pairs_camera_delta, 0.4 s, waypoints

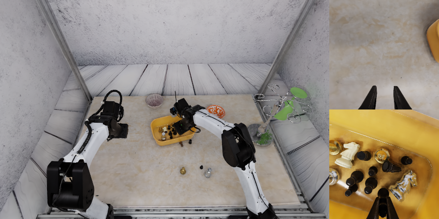R 88 116 1012, -17 42 89, 83 -43 36, 13. L -214 118 885, 4 28 96, 100 5 -5, 23. Camera 887, -1 -66 -76

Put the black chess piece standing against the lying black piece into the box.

R: position x=+0 y=-3 z=-1 rotation rx=+0.4 ry=-0.1 rz=+0.2 grip=-13 | L: position x=+0 y=+0 z=+0 grip=+1
